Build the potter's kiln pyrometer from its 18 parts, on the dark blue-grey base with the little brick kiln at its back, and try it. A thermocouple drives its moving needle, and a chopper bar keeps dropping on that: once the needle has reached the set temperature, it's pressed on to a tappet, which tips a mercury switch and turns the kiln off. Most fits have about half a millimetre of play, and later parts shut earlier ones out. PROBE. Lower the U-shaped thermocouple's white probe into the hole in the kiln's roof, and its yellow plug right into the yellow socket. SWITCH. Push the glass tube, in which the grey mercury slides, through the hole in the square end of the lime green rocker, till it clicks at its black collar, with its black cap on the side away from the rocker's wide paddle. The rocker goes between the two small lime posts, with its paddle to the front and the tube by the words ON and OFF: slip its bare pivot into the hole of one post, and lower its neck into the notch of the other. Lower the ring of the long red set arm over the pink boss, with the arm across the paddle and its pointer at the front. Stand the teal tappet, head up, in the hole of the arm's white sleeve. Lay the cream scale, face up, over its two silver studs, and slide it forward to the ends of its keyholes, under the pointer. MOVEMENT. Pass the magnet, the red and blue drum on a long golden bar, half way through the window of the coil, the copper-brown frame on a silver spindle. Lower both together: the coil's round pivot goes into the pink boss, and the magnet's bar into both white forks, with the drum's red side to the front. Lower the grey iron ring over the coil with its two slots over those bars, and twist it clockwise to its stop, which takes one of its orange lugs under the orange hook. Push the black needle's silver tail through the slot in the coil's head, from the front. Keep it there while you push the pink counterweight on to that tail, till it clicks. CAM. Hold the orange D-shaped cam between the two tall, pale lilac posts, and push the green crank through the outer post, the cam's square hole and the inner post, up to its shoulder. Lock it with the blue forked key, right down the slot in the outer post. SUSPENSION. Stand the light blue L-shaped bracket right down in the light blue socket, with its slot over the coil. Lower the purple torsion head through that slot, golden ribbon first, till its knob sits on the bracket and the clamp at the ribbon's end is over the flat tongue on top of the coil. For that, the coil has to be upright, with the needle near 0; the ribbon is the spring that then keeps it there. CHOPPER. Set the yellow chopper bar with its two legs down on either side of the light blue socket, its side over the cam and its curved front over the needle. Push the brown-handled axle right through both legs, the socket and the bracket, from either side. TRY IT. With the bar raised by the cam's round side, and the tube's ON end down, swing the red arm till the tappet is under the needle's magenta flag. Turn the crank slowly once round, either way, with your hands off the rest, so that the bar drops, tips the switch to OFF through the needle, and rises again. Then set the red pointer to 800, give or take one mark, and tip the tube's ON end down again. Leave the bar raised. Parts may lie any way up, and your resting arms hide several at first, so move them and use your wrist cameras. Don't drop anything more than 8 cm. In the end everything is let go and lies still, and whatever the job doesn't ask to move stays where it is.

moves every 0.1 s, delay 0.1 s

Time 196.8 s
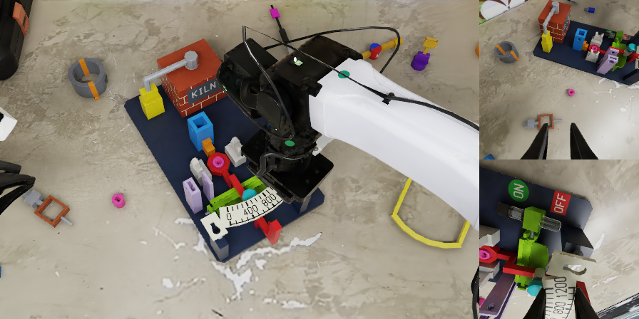C563 R518655316502600496574496433030 L437633313549568555576496436022

R502494500503500500490
R502494500
R501496501
R501498500
hold
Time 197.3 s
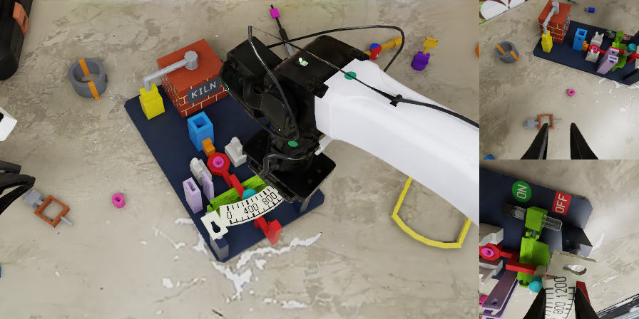C563 R518653316501600498574498433030 L437633313549568555576496436022

hold
hold
hold
hold
hold
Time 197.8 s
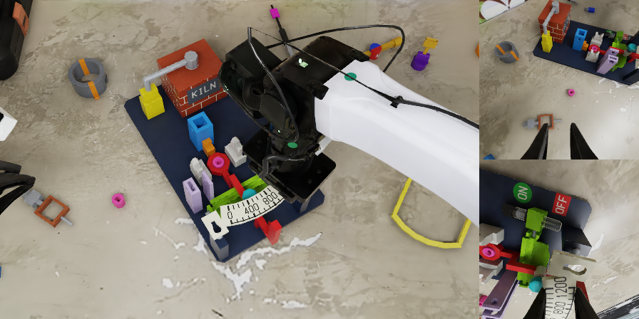C563 R519653316501600499575498433030 L437633313549568555576496436022

R500504501500499500490
R500506501
R499509502
R500509501
R500509501
R500508500
R500504501
